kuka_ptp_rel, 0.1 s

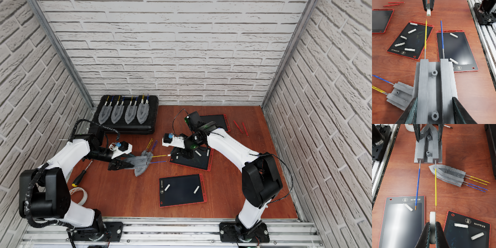R joints 32 98 79 -46 -39 -54, 281 -6 182, -6 70 -71, 100 7 -1, 5. L joints 5 86 57 -61 55 89, 256 183 155, 5 -81 -58, -100 -7 1, 42. Camera -134 -58 910, 63 0 -78, 0 -100 1

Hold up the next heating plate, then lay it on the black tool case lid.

R: PTP_REL {A1 0.02, A2 0.08, A3 0.00, A4 0.07, A5 0.01, A6 0.03}
R: GRIP(0.0)
L: GRIP(0.0)
